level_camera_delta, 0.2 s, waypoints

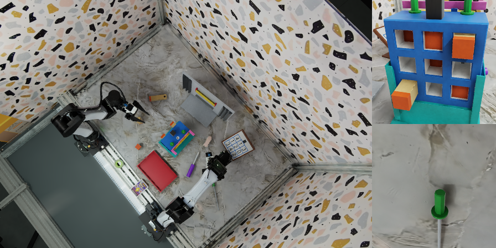R 141 1403 -65, 5 96 -27, 99 0 17, 28. L -209 1335 243, 87 4 -49, -49 0 -87, 43. Camera 1508, 0 99 16, 100 0 0

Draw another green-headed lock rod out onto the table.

R456447558548501508499 L500500500500500500501
